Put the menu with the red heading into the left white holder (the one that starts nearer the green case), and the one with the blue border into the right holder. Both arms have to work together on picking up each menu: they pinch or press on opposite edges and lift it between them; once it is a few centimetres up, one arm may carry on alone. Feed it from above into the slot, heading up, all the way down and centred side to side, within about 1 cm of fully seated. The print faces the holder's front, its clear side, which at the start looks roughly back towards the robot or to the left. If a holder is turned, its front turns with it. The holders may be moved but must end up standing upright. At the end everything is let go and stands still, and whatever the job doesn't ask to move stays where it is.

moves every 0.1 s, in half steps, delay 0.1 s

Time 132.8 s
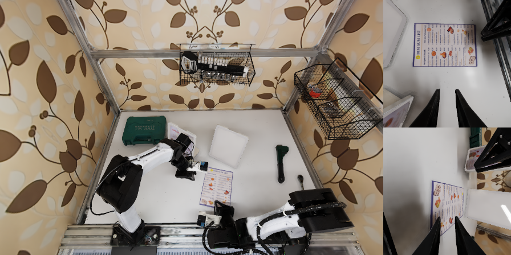C551 R523711309473555579511420560025 L500705339546587485477496403029

R507498481 L561516514508494501500
R510492474 L562516512508494501500
R512488466496502501500 L562516512506494500500
R517486470493504502500 L564516511506494500500
R521490482481506506500 L563512514509494499500
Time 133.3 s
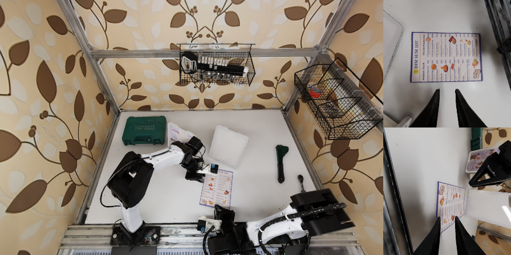C551 R523710303471557577510422561025 L512709338545588485476495403029

R522494493469506508500 L562510516509494499500
R517500500457504514500 L557506529509494499500
R516512502449502511500 L557502542506494500500
R519524501446498508500 L554502550506494500500
R513528494443494509500 L551502548506494500500
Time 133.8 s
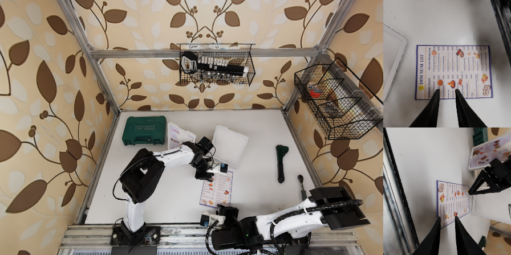C551 R525707304469567568519435573025 L522711341546587486477497403029

R507526488443490511500 L545506540504496501500
R503524486442488513500 L544508537
R500522483441488515500 L542516537
R499520480441486517500 L540520531
R497518478440486519500 L528532523
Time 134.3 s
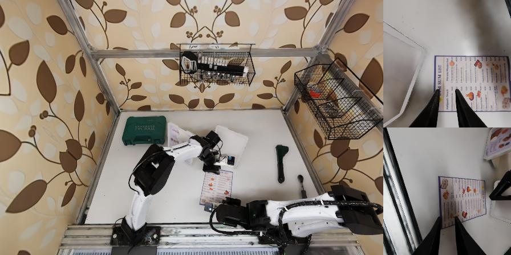C551 R528710307465584542526465590025 L532712351548587488478498403029

R496516475442484519500 L518540515
R493512472456484516500 L511534510
R492518469465484515500 L511524510
R493524474471486515500 L512514513506498500500
R495526479474488514500 L512508513507498498500
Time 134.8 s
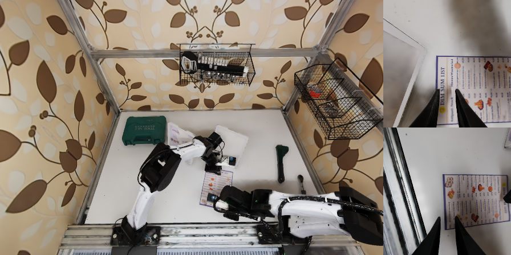C551 R528712306458589521526490596025 L532718351546588486478495403029

R495524485479492511500 L512510513507498498500
R490520486483490511500 L510508512506498500500
R490520486488492510500 L509508510506498500500
R493522489490492509500 L507508509506498500500
R495522490493492508500 L509506510506498500500
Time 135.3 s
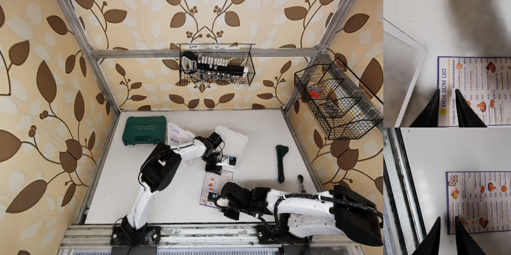C551 R528716306457589514525497597025 L533718352546588486478496403029

R495514492493494508500 L507506509
R495508492495494507500 L506506506
R495504490495494507500 L505506504
R497504490494494506500 L504502501
R498504489494496506500
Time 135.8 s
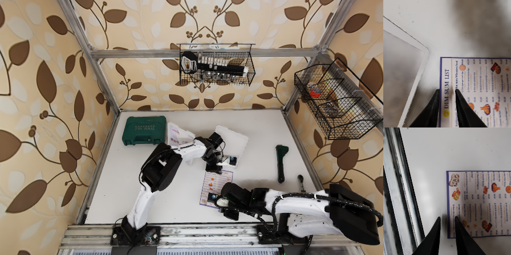C551 R528718306456589514525497597025 L534719353546588489478499402029

R498506489494496506500
R500504489494496504500
R498502493
R497498497
hold
